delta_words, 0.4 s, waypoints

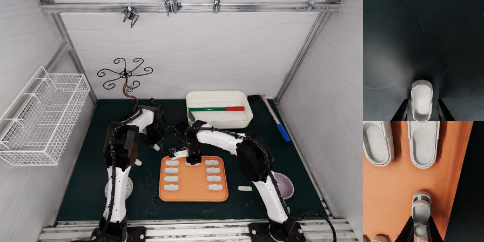R 61 832 453, 1 100 0, -1 0 100, 18. L -133 845 556, 1 100 0, 70 0 72, 37. Camera 865, 1 76 65, 100 -1 0

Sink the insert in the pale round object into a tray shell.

R down 2 tipaway 0 close 5 L left 1 down 3 near 1 tipaway 0 open 1
